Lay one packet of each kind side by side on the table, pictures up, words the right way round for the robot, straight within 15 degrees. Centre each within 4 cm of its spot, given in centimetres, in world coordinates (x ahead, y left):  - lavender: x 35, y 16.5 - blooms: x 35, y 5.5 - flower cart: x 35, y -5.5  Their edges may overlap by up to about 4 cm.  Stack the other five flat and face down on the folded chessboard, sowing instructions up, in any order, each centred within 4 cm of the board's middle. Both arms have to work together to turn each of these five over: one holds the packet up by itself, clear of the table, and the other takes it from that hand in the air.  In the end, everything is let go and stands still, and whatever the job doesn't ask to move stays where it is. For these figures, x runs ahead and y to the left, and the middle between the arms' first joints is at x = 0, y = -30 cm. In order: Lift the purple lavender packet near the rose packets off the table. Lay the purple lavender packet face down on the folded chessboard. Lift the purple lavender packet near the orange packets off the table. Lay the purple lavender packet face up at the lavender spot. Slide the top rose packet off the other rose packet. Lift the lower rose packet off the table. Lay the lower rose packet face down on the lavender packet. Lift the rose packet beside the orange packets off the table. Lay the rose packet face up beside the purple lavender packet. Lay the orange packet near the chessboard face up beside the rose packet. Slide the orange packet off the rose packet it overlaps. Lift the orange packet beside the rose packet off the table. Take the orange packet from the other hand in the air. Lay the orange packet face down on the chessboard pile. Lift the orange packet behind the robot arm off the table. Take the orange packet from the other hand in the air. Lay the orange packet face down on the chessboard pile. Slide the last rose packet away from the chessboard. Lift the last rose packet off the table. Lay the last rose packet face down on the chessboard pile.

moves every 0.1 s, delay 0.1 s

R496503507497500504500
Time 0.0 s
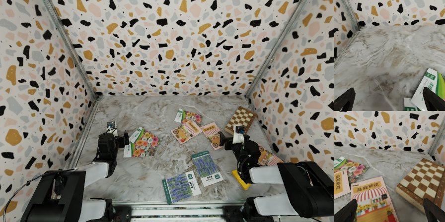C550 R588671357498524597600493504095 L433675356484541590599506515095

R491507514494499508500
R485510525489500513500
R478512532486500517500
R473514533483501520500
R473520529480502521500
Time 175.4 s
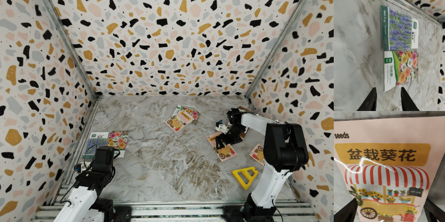C550 R586695348489599492593513535095 L429678320465575557497439579033

R489507504503500498500
R491507503504500496500
R493507502504500496500
R493507502504500496500
R494507504504501497500
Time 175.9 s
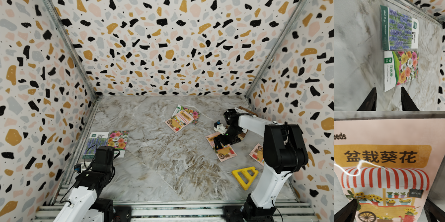C550 R585696348495600495593506536095 L429678320465575557497439579033

R494507503503501497500
R494506503502501498500
R495506503
R496506503
R497506503
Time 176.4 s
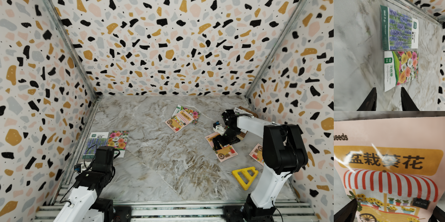C550 R584696348497600497593504537095 L429678320465575557497439579033

R497506503
R497506503
R497506503
R497506503
R497506503
R497506503
R497506503
R497505503
R497506503
R497506503
R497504500502500499491
R496502498502500499491
R496502498502500499482
R496502497500500498482
R496501497499500498482
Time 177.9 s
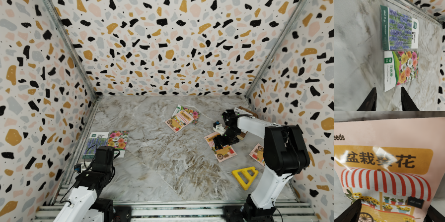C550 R583695348497600499593503536079 L429678320465575557497439579033

R497500496499500498482
R497498497499500498482
R497497496498500498482
R496495496498500497482
R496493495498500497482
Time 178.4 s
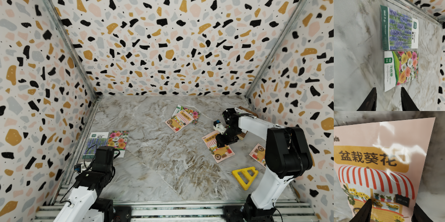C550 R583693349496600501593504536053 L429678320465575557497439579034

R495489494498500497482
R494486494497500497482
R493481494497500497482
R493478493497500497482
R493475493498500497482
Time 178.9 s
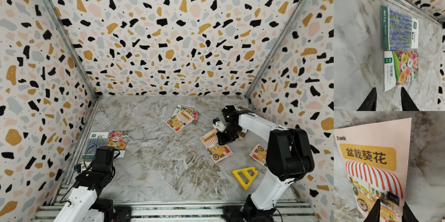C550 R580686348496600500593504536027 L429678320465575557497439579034

R495474493499500497484
R497474494499501496486
R499474496499501496488
R502474497500501494490
R505473499500502493492
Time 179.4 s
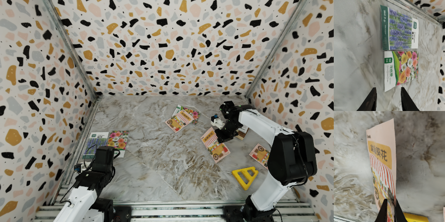C550 R574677346492600498592508538008 L429678320465575557497439579034

R508480500501502493495
R508485501501502494500
R505489502502501496500
R503490504503501497500
R502490505503501498497
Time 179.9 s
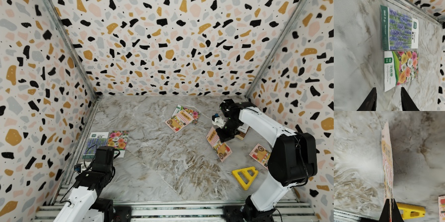C550 R575673344497600496593505537004 L429678320465575557497439579034

R501490506504501498497
R501490505503500499497
R500493504
R500495502
R500497501
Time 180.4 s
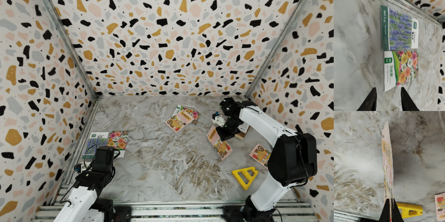C550 R576672346498600498593502536004 L429678320465575557497439579034

R500498500
hold
hold
hold
hold
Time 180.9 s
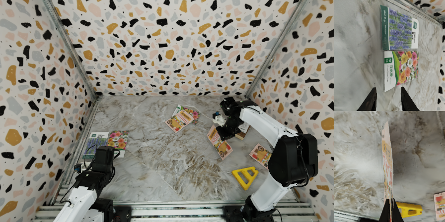C550 R576671346498600499593502536004 L429678320465575557497439579034

hold
R493491506505501502497
R486481512509503504498
R475475520513504507498
R469473525514506510498
R466478524513506511498
R463484525511507513498
R460486525511507514497
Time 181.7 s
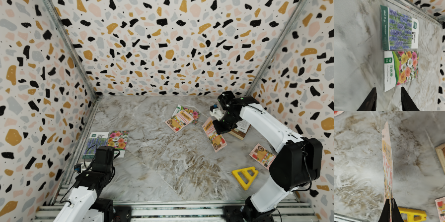C550 R567662352492599513594504533004 L429678320465575557497439579034

R457485528511507515498
R469490522508506512498
R467493522507506513498
R464496523506506514498
R455495525507505516498
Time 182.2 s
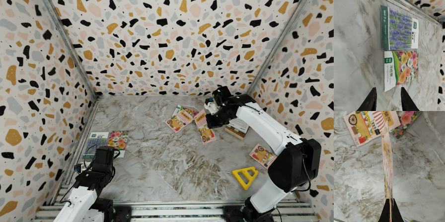C550 R555656357480595524595513528004 L429678320465575557497439579034

R463497523506504513498
R462500523504504514498
R460501523503504515498
R452500524504504517498
R460501520503503513498
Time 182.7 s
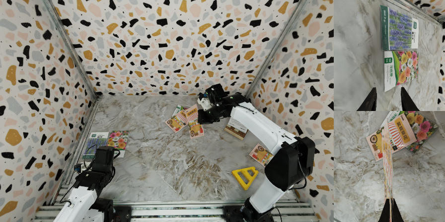C550 R542653362467589531593525525004 L429678320465575557497439579034

R459500519503502514498
R457500520502503515498
R450500520502502518498
R459502517501502514498
R458502515501501515498
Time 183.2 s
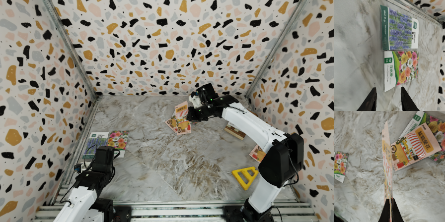C550 R527652365455583533589539524004 L429678320465575557497439579034

R455501515500501516498
R448501514500501518498
R457502513500500514498
R457504510499500515498
R455503510499500516498
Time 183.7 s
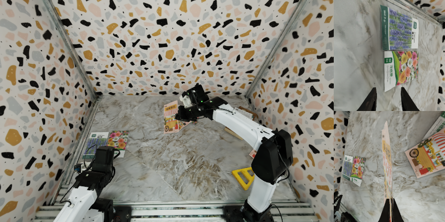C550 R513652367444576532583552522004 L429678320465575557497439579034

R448504508498500517498
R457505507499499514498
R457506506498499514498
R457506505497499515498
R450509503496498516498
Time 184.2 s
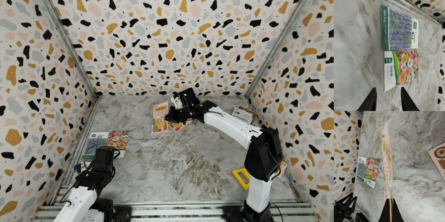C550 R499653366433569529574564519004 L429678320465575557497439579034

R459509502496498513498
R459511500496497513498
R459511499495498514498
R453514498494497515498
R461513498496497512498
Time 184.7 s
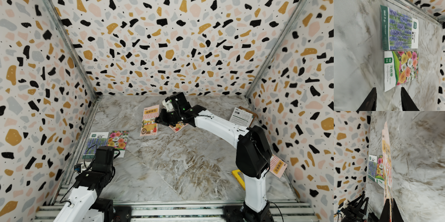C550 R486656363425562523565574515004 L429678320465575557497439579034

R463517495495497511498
R464518494494497511498
R460523492493496512498
R467522493494497510498
R471527492493497508498
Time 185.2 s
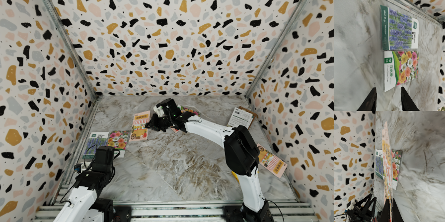C550 R474663358419556514558581509004 L429678320465575557497439579034

R473528492493497508498
R472536490492497507498
R478532492494497506498
R482534492494497504498
R485533493495497504498
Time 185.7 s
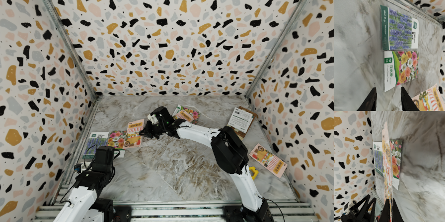C550 R466673353416554506554584502004 L429678320465575557497439579034

R489535497497498503498
R492539498498498503498
R494535498499499503498
R496532499500499503498
R497529499500499502514
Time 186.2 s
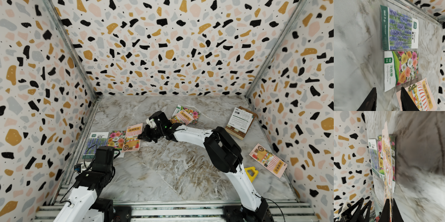C550 R463680352415553504553585499004 L429678320465575557497439579034

R497528499500498502510
R498527498500498501519
R498528497500498501510
R498528497500499501516
R498529497500499501510
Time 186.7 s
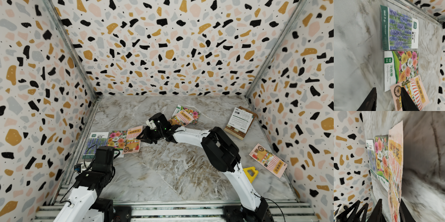C550 R463684353415552504552585499026 L429678320465575557497439579034

R509526497500499501506
R520522497
R532512498
R534493501501498502500
R528475507505498505500
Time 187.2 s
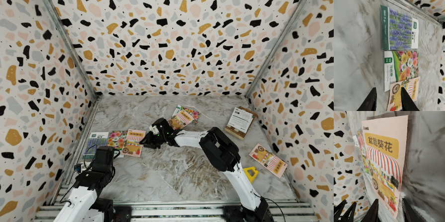C550 R467693349417555501555583495034 L429678320465575557497439579034

R522457506506498505500
R517448500504497504500
R512461497503497503500
R507478496502497502500
R503498496501497501500
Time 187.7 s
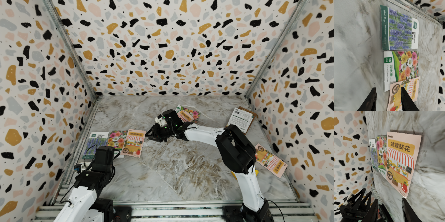C550 R476675352414551504551586499034 L429678320465575557497439579034

R503509497
R502508499
R502507499
R502507500
R502507501
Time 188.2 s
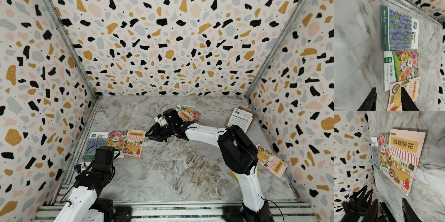C550 R476674351414552502552586499034 L429678320465575557497439579034

R501505502
R500503502
R499504501
R499504500
R500505500
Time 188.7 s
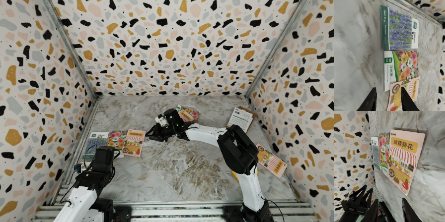C550 R477674351414550503550586501034 L429678320465575557497439579034

R500505499
R500503499
hold
hold
hold
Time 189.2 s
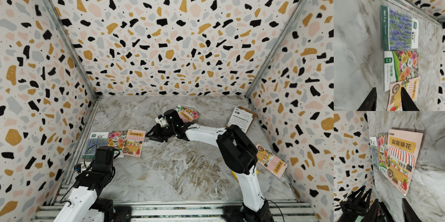C550 R477676351414551502551586500034 L429678320465575557497439579034

R505498506504501498536
R510495513508501496536
R519494522514501492519
R527493530519502489500
R531489535523501488500
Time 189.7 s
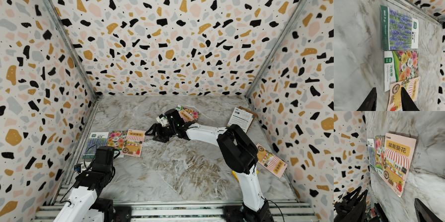C550 R480678354416554505554584506070 L429678320465575557497439579034

R532483536525500487500
R533480534526498486500
R534477533526497485500
R536475530525496484500
R537474530525496484500
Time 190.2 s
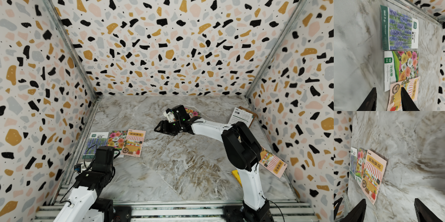C550 R493682365427565518568569525070 L429678320465575557497439579034

R538474528524495483500
R539475527524495482500
R540476525522494481500
R541477524521494480500
R543477523520493479500
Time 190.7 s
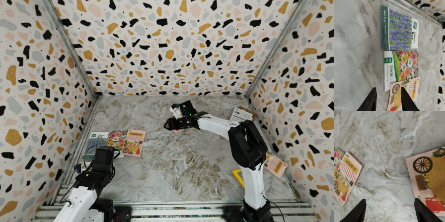C550 R506683374439573529577548542070 L429678320465575557497439579034

R542477521519493479500
R531476516515494484500
R527476513513494486500
R523477511512495488500
R522477511511495489500
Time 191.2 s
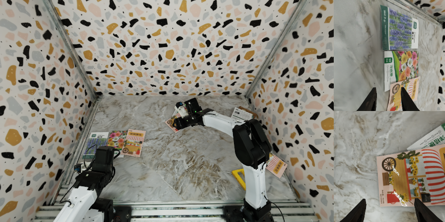C550 R520685380454581537581521555070 L429678320465575557497439579034

R521476510510497490500
R517476508508498493500
R514477506507498494500
R512478505506499495500
R512479505506499495500
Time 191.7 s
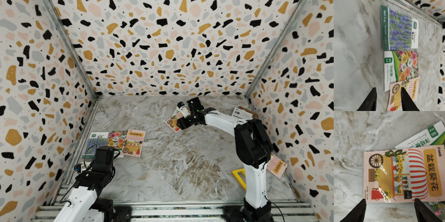C550 R526686382461583540579509560070 L429678320465575557497439579034

R512480504505499496500
R512482504505499496500
R512482503504500496500
R509482502504500497500
R507482500503501498500
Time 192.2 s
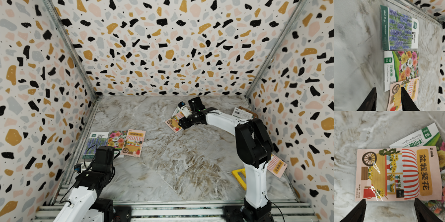C550 R528686384463583541578503563070 L429678320465575557497439579034

R506482500503501499500
R505482500
R505482500
R505481500
R504483500
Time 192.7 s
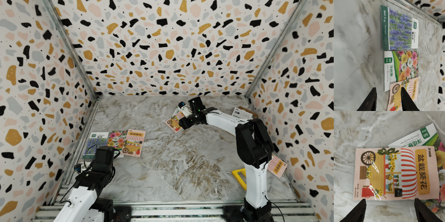C550 R529685384464583542578501563070 L429678320465575557497439579034

R503489500
R502497499
R501503498
R500503499
R500503500
